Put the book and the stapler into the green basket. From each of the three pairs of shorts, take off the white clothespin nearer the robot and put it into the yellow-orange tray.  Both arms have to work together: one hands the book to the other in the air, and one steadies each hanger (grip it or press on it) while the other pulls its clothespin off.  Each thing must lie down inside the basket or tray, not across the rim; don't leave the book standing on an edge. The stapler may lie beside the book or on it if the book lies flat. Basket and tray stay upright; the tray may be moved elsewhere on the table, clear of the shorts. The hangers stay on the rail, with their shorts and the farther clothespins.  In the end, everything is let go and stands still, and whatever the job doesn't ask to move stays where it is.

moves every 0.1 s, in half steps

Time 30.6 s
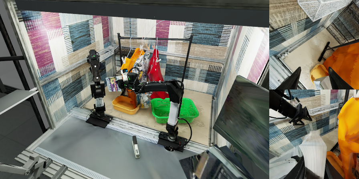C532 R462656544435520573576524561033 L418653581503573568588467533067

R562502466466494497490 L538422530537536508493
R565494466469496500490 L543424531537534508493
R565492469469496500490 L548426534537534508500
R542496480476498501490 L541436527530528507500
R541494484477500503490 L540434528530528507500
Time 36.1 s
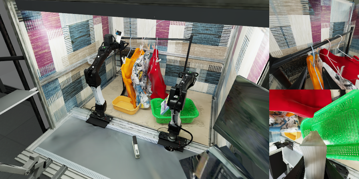C532 R570680526463584540582550473033 L477599609572501569568512428035

R497512511497500511490
R497502506500500506490
hold
hold
hold
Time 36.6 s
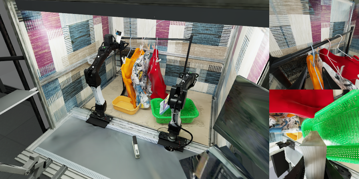C532 R570680527460582540581553473033 L477599609572502569568512428035

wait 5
R492520506499486501490
R483540517499470501490
R476558524499456501490
R473564533501448501490
R476556530507450501490
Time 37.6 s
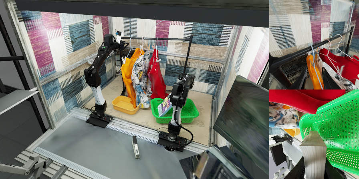C532 R567689530451583528583554486033 L477599609572502569568512428035

R479550527508456500490
R484540516508470500490
R487534507506480500490
R487522501504490501490
R484516501501492501490
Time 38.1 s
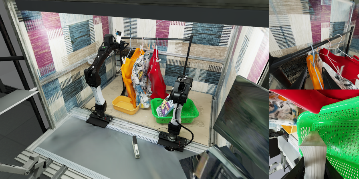C532 R566696533448582524585553499033 L477599609572502569568512428035

R480508500501494501514
R477502500501496501512
R490508499500498503536
R504518496497498500525
R527540493496498499527
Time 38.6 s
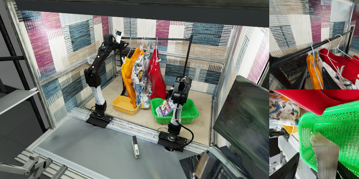C532 R564697534446581525584555502072 L477599609572502569568512428035

R541558493496498499514
R555578493494498497510
R557584494494494497500
R552586496499492496500
R549588496500492494500
